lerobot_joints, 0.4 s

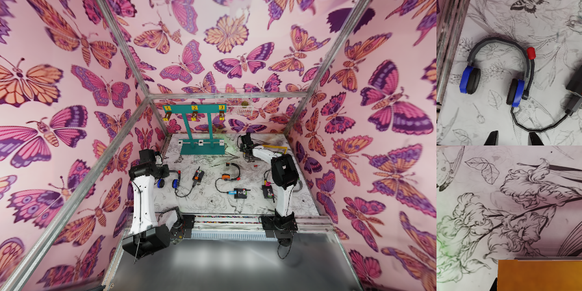R joints 22 119 86 -18 20 21, 515 -159 82, 67 -8 -73, -12 -99 0, 11. L joints 20 61 68 -73 1 4, 217 378 216, 41 11 -91, 27 -96 0, 23. Camera -107 35 872, 63 3 -78, 2 -100 -2
{"right_j1.pos": 21.7, "right_j2.pos": 119.3, "right_j3.pos": 86.1, "right_j4.pos": -18.0, "right_j5.pos": 19.7, "right_j6.pos": 21.3, "right_grip.pos": 13, "left_j1.pos": 19.7, "left_j2.pos": 61.2, "left_j3.pos": 68.1, "left_j4.pos": -72.6, "left_j5.pos": 1.4, "left_j6.pos": 4.3, "left_grip.pos": 26}

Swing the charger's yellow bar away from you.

{"right_j1.pos": 19.2, "right_j2.pos": 130.1, "right_j3.pos": 110.4, "right_j4.pos": -44.8, "right_j5.pos": 12.5, "right_j6.pos": 22.6, "right_grip.pos": 0, "left_j1.pos": 19.7, "left_j2.pos": 61.2, "left_j3.pos": 68.1, "left_j4.pos": -72.6, "left_j5.pos": 1.4, "left_j6.pos": 4.3, "left_grip.pos": 26}
